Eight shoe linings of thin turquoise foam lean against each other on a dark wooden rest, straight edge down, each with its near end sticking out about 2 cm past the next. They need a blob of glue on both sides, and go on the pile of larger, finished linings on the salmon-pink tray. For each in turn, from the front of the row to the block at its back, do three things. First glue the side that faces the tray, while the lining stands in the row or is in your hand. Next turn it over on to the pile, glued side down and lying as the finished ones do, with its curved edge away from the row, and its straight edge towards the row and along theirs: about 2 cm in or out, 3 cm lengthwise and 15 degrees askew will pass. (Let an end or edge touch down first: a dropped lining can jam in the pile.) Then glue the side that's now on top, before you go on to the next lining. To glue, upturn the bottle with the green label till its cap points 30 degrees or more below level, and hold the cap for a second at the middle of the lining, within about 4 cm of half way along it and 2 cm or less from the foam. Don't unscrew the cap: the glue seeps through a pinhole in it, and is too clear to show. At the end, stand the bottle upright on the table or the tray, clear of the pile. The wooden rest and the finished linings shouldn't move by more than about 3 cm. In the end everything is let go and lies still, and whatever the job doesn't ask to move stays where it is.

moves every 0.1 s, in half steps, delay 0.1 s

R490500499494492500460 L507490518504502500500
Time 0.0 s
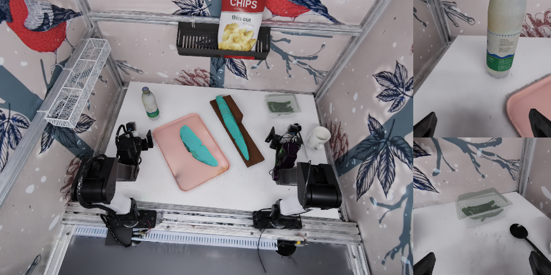C560 R593710384525518595596508474096 L424718385493533594600503507097

R480502497486484501460 L512480535510502501500
R457502484474468503460 L526462571520504501500
R440502473464454506460 L540442598530506500500
R423514454457446510469 L544434600534506500500
R414532439449440513489 L537436586534504500500
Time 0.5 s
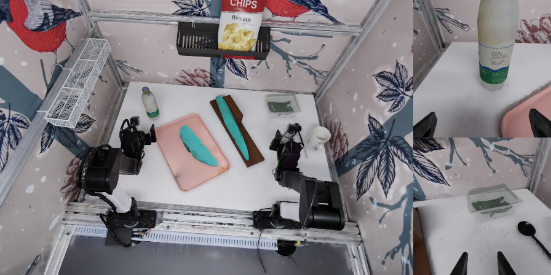C560 R588707381512526596599508486023 L428716395496528596600503503097

R405560417441438517500 L525448559528500498500
R402572405437438520500 L518460543522500499500
R400578396439436522500 L511470525516498499500
R400576394443436523500 L505476518512498499500
R412568405451444521500 L503482510508498500500
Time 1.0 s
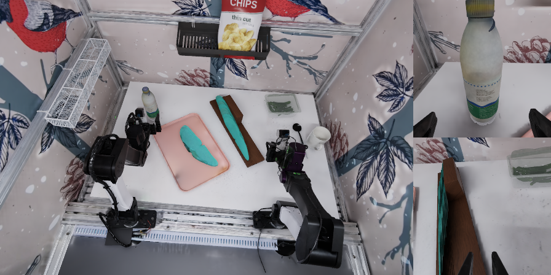C560 R573714366476552582597518517017 L433710405498516599600502501097

R421556418461450520500 L500486508506498500500
R440536439473462518500 L502488508
R453526453481470515500 L502486508
R468514468489478511500 L502490508
R479508477492486508500 L500494506
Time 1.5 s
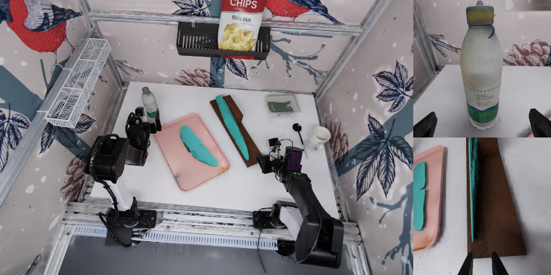C560 R563723355454563563589531534017 L433708405498514599600502502097

R485504485494490506500
R487504487494492504500
R489504489496494504500
R489502491496494504500
R492502492496496504500
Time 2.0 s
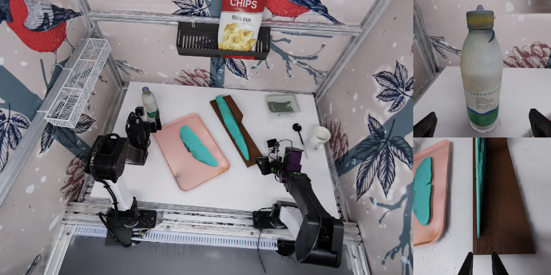C560 R561724353451563560587534536017 L433708406497513599600502502097

R494502494
R498500496
hold
hold
hold
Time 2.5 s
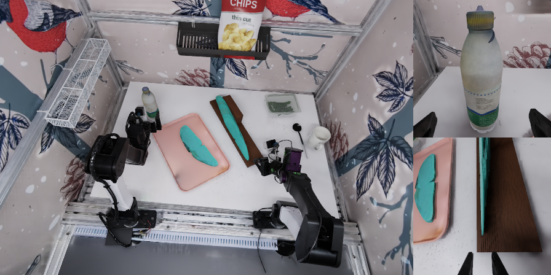C560 R560724352448564558586536537017 L433708406497513599600502502097

R500496504
R500496504
R502496504
R502496504
R502496504
R500496504
R498500506504500498500 L499506510
R496506508 L497512522
R493514514508500498500 L497520544
R487524517508500498500 L497524558
R487528515508502498500 L496522568
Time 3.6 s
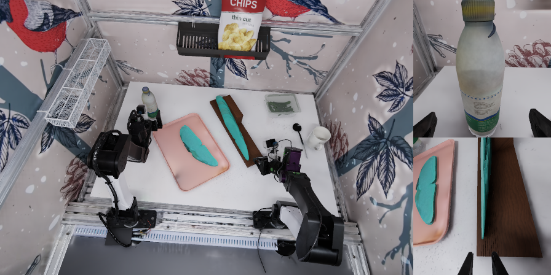C560 R559724353448562559585534539017 L434711411497514599600502502097

R491524515508504498500 L494522568
R497514514508506498500 L493518558
R499510514508506498500 L497520548
R502510508504506498500 L496518532
R502510504 L497518522
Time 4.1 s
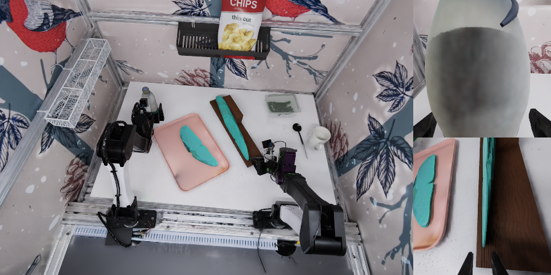C560 R557728355448560560585533541017 L433714424497511599600502503097

R504510500 L495516510
R504512498 L496514504
R502512496 L496514500
R502512496 L496514500
R502512496 L496512500
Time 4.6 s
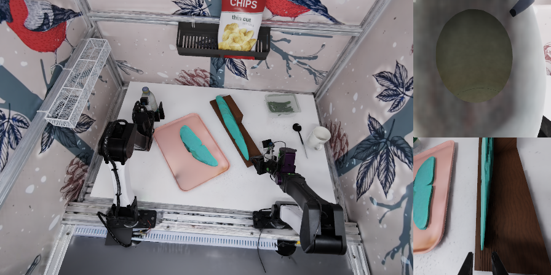C560 R557728356449560561586532540017 L433715426497511599600502503097

R502506498 L496512500
L496510500
L498508500
L500504500
hold
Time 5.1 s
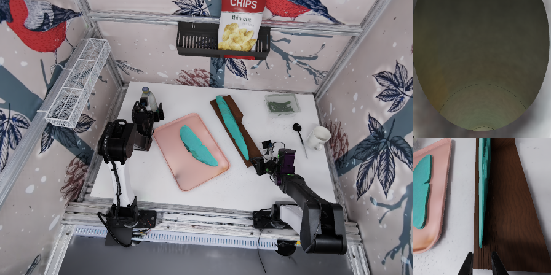C560 R557729355450561561586532539017 L433716426497513599600502502097

hold
hold
hold
L500498498502498500460
L498498498502498500460
L498498498502498500460
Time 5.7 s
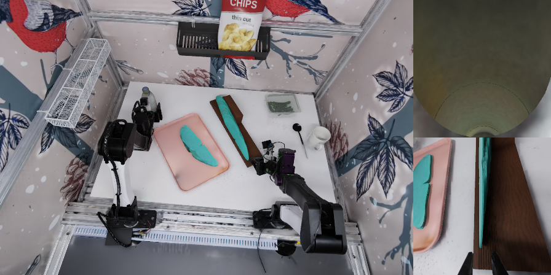C560 R557729355450561561586532539017 L433716426498513599600502502071

L500498498500498500460
L500498498500500500460
L500498498500500500460
L506474504
L515448509
L538420504499496522490
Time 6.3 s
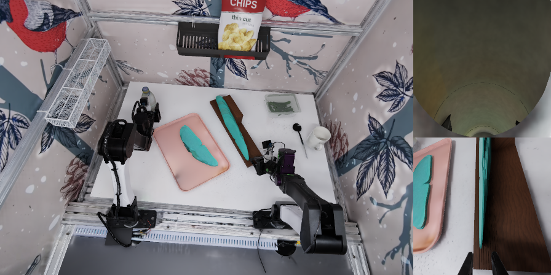C560 R557729355450561561586532539017 L433716426498514599600502502063

L562392494499494544490
L579380479502494566490
L581368473508496578490
L564360470515494583490
L546350467521490585490
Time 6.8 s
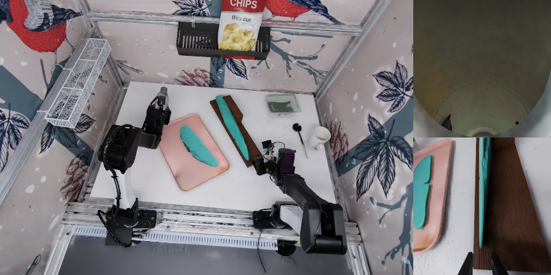C560 R557729355450561561586532539017 L448715421494529596594534495063

L534346462523488585490
L532344456523488583490
L531350450521490581490
L531358444517490579490
L529370442513490579490
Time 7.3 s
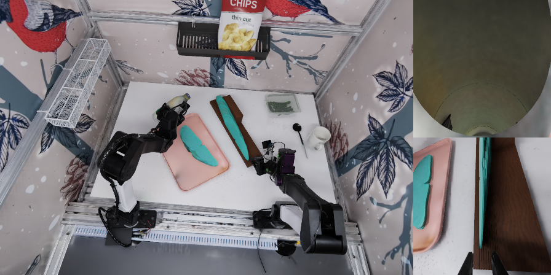C560 R557729355450561561586532539017 L460706412483527595559580488063

L527380440510488578490
L529386442506490578490
L531388442504490576490
L539388448502490572490
L550384455502492570490
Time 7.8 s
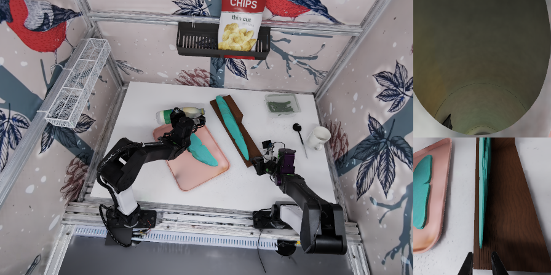C560 R557729355450561561586532539017 L472703400475525594505597476063

L566388464500494566490
L578404469496496566490
L597444480488498563490
L612486490480500563490
L604512490477500557490
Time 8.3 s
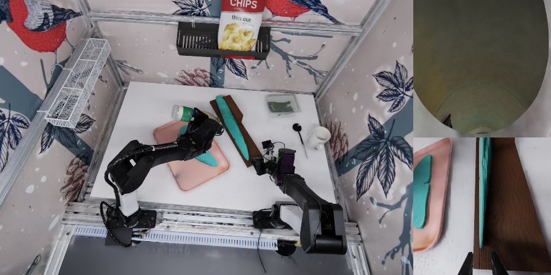C560 R557729355450561561586532539017 L492695395473522594461586468063

L587516485481498551490
L557500481488496541490
L537482482498492532490
L517464485505490522490
L509454489511488515490
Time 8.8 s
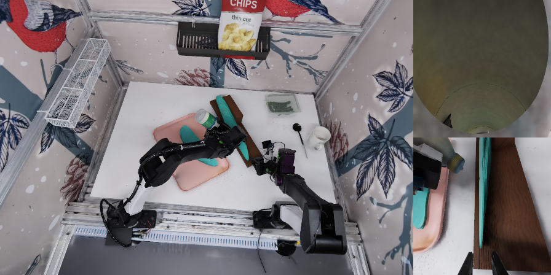C560 R557729355450561561586532539017 L513709392474533591433561458063

L498444494514488507490
L490436499518486501490
L486432501522486499490
L488428505524486497490
L490428505524486495490
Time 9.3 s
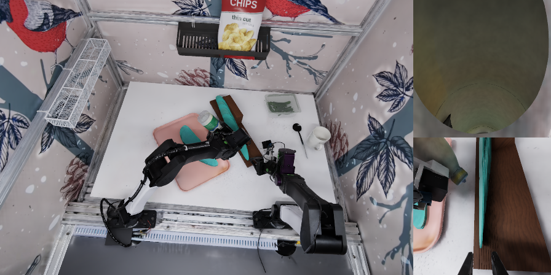C560 R557729355450561561586532539017 L514712390472536589429555456063

L490428505524486495490
L490434505522488495490
L488448501520490497490
L488460499514492499490
L490466499512494499490
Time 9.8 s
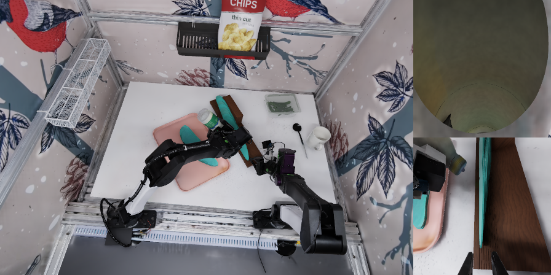C560 R557729355450561561586532539017 L514707391469530590431558457063

L494472498508496498490
L496476500506498496490
L498480500
L500486500
L500496500
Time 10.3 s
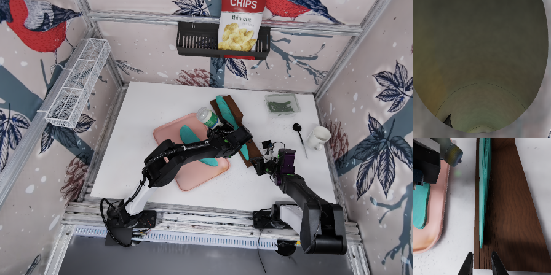C560 R557729355450561561586532539017 L513703391467526591432560458063

L500506500
L500510500
L500510500
L500510500
L500510500
L500510500
L500510500
L500510500
L500510500
L502508500
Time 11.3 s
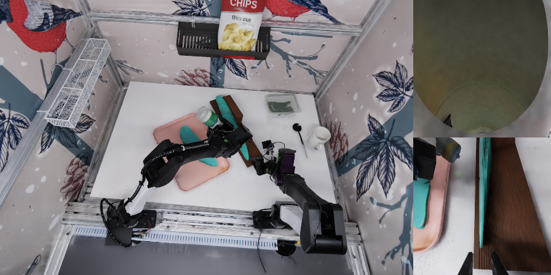C560 R557729355450561561586532539017 L513702391467526591433561459063

L502506500
L502506500
L502506500
L502506500
L502506500
L502506500
L502504500
L502504500
hold
R498502504 L508508500
R496504506498498500500 L514512499498502500490
R491510511494496500500 L524518499
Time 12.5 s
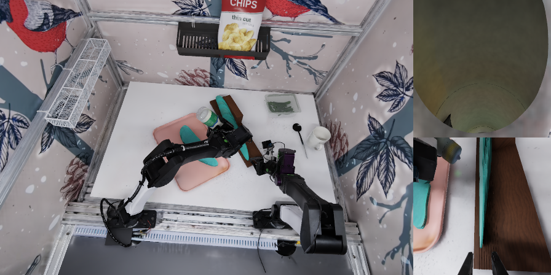C560 R557729355449561561586532539017 L513702391468526591433561458063

R487512517492494500500 L532524498498504500490
R483508523492492500500 L534528498
R484498533496492500500 L530528498
R486494533500494500500 L524520501498502500490
R488494529500494500500 L518514503
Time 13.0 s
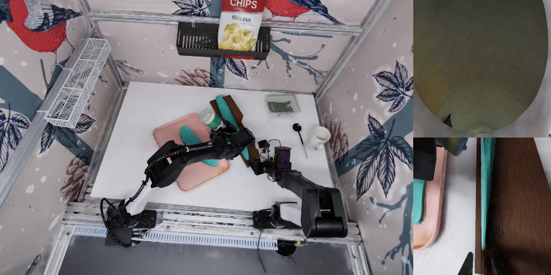C560 R555734355447567552584537539017 L517706390470527591432561459063

R491494523 L514510501
R493492522502498500500 L512510501
R495492518 L510510501
R497492518502498500500 L510512499
R499490518 L508510502
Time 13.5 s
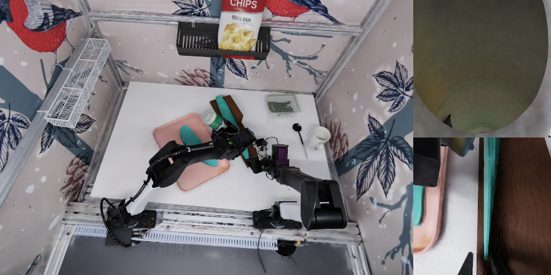C560 R553735356446568549584538540017 L518706390470528591432561459063

R499490518 L508510502
R499492516 L506508500
R499492514 L502504500
R501494512
R500494506
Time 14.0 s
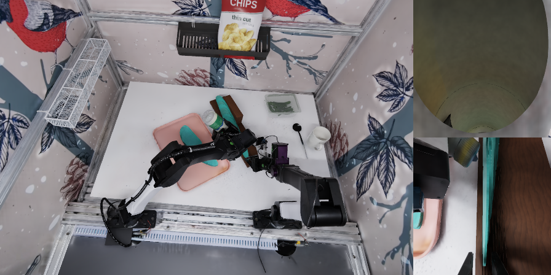C560 R553734358446568550584537540017 L520708390470528591432560459063

hold
hold
hold
hold
R500500500500500500488
R500500500500500500488
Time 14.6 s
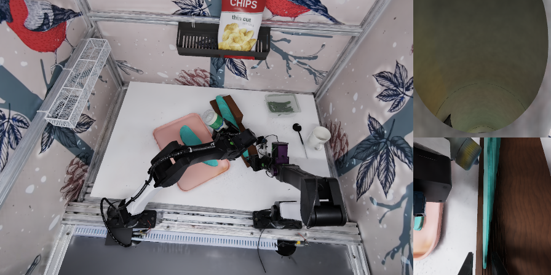C560 R553734359445567550583537541013 L520707391470528591432560459063

hold
hold
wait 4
R500496500
R500492502
R502488502
